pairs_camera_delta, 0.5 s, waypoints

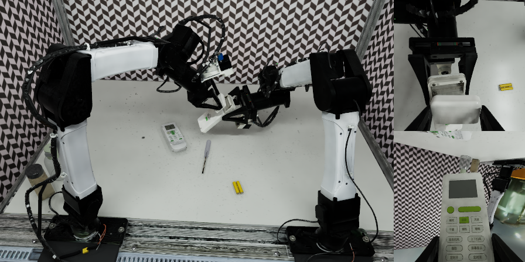R 81 -64 902, -97 24 -2, 21 79 -58, 55. L 57 -90 853, 72 46 52, 8 69 -71, 53. Camera 707, 0 -75 -66

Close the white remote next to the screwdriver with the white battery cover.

R: position x=+0 y=+0 z=+0 rotation rx=+0.0 ry=+0.4 rz=+0.1 grip=-42 | L: position x=+10 y=-13 z=-1 rotation rx=+2.7 ry=+3.3 rz=-1.9 grip=-6
